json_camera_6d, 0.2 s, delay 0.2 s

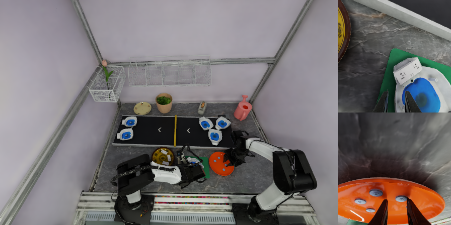R 355 316 861, -24 70 67, 42 70 -58, 25. L 102 326 847, 15 2 99, 94 -32 -13, 22. Camera 894, -3 -65 -76
{"right": {"position": [0.355, 0.316, 0.861], "rotation": [0.874, -0.139, 0.466, 0.420, 0.697, -0.581], "gripper": 0.025}, "left": {"position": [0.102, 0.326, 0.847], "rotation": [-0.315, -0.947, 0.064, 0.938, -0.321, -0.133], "gripper": 0.022}}

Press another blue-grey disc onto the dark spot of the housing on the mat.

{"right": {"position": [0.355, 0.327, 0.861], "rotation": [0.876, -0.128, 0.465, 0.421, 0.673, -0.608], "gripper": 0.026}, "left": {"position": [0.102, 0.329, 0.853], "rotation": [-0.313, -0.948, 0.060, 0.940, -0.319, -0.123], "gripper": 0.021}}
